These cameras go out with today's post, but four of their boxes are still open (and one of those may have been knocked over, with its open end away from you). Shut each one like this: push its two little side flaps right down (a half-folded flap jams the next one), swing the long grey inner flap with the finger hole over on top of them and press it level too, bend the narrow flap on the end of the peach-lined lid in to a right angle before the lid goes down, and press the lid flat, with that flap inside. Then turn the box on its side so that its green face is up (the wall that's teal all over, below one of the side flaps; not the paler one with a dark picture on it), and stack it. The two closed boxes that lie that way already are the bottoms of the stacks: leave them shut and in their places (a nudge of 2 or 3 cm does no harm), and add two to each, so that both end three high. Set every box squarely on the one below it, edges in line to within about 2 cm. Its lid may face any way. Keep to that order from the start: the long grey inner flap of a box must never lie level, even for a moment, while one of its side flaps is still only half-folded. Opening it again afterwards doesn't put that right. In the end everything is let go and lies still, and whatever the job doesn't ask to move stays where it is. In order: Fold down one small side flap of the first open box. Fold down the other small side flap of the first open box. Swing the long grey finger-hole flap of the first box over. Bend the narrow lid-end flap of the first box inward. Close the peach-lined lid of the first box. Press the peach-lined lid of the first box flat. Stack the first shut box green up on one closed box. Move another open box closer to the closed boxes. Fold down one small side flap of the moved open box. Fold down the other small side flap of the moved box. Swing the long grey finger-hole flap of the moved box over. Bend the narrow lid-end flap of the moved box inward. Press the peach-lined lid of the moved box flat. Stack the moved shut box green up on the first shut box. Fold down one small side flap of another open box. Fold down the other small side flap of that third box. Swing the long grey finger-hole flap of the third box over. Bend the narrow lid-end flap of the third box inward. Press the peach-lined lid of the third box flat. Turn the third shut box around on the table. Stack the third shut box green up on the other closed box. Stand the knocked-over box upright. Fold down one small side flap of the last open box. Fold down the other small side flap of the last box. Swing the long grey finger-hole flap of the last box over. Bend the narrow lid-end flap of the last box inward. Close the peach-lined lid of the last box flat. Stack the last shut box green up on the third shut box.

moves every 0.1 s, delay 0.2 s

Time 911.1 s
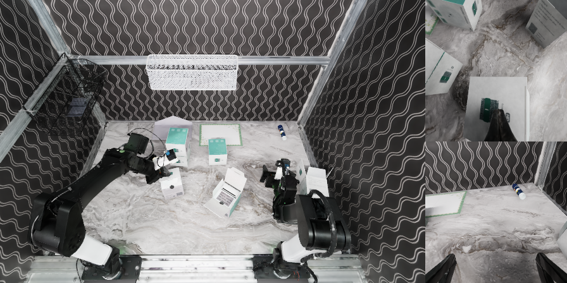C551 R571701373506527596600506492093 L459693358556581519535498406000

L504522499500500499500
L503512497
L500505490495500502500
L498499486493500503500
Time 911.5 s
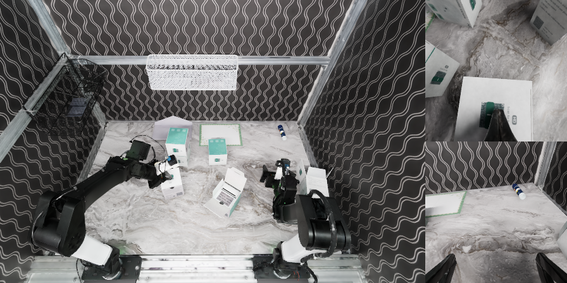C551 R571701373506527596600506492093 L460698359557579522535501406000

L499481489495499502500
L501463494498500501500
L502466498
L502477495
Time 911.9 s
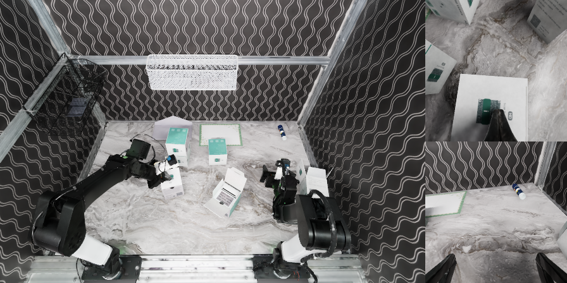C551 R571701373506527596600506492093 L459696358556581519535498406000

L500493490
L500498490
L501497493
L502496494
